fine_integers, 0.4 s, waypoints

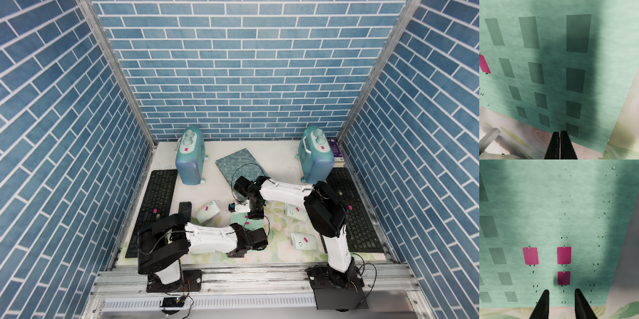R 252 -14 30, 1 0 -100, 100 -2 1, 24. L 142 80 23, 39 10 -92, -92 4 -39, 0. Camera -129 64 884, 64 -1 -77, -2 -100 0
25246,-1353,2987,22415,21902,122,2405,14170,7998,2265,-19415,19764,-2917,0

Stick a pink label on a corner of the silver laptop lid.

25230,-1371,2971,22420,21897,116,2500,15400,4200,3524,-19741,19960,-4427,0
